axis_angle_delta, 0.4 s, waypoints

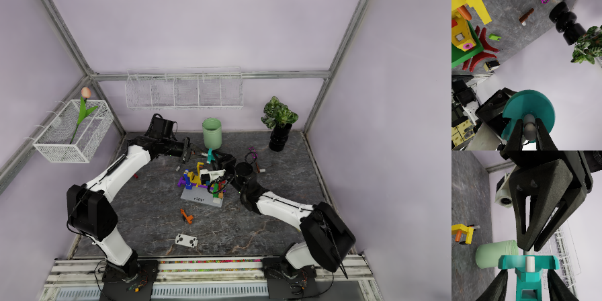R 355 -18 259, 78 63 -3, 17 -16 97, 45. L 362 25 270, 8 -90 -43, 82 -19 54, 11. Camera -117 -55 878, 63 -1 -77, -2 -100 0

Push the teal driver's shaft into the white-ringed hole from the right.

right position: 0.0 0.0 0.1; rotation: -0.02 0.00 -1.00 0.3; gripper: 0.0
left position: 0.0 0.0 0.0; gripper: 0.0
